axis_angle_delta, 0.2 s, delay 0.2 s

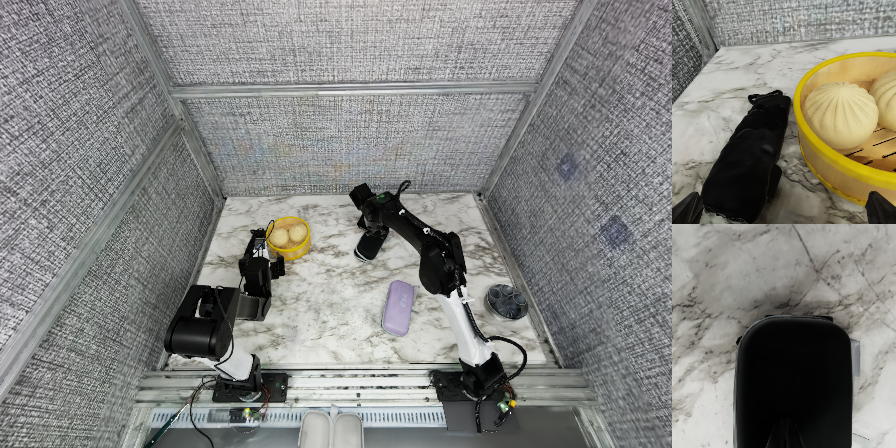R 492 -75 80, 39 -12 -91, -50 -86 -10, 0. L 380 317 83, 91 20 -35, 16 -98 -14, 92. Camera -144 50 885, 64 2 -77, 0 -100 -2

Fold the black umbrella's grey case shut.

right position: -0.4 1.0 -2.5; rotation: -0.28 0.96 -0.04 1.3
left position: 0.0 0.0 0.0
